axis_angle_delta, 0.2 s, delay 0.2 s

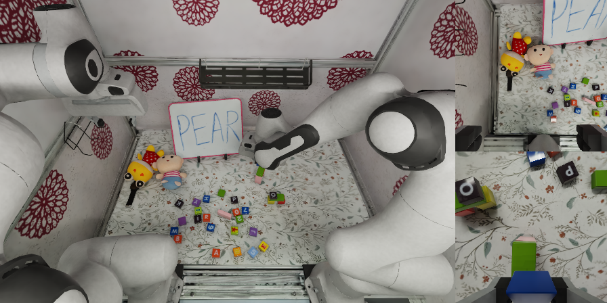R 442 -88 125, 0 1 -100, 33 94 0, 29. L 331 374 466, 0 0 -100, 1 -100 0, 78. Camera -125 62 888, 64 -1 -77, 0 -100 0

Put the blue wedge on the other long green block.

right position: -0.8 -0.8 -1.7; rotation: -0.38 0.01 -0.93 1.4; gripper: 1.9
left position: 0.0 0.0 0.0
